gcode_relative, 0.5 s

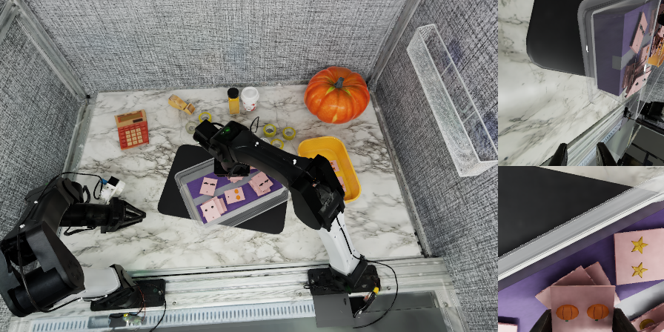R 328 -11 89, 20 -7 -98, -8 -100 6, 43. L 194 266 101, 12 -76 -64, 12 -63 77, 24. Camera -87 -25 889, 47 -3 -88, -6 -100 0

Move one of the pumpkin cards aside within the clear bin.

T1 G91 G1 X-0.5 Y0.0 Z-12.6 A0.1 B0.0 C-0.1 S37.8
T2 G91 G1 X0.0 Y0.0 Z0.0 A0.0 B0.0 C0.0 S24.8
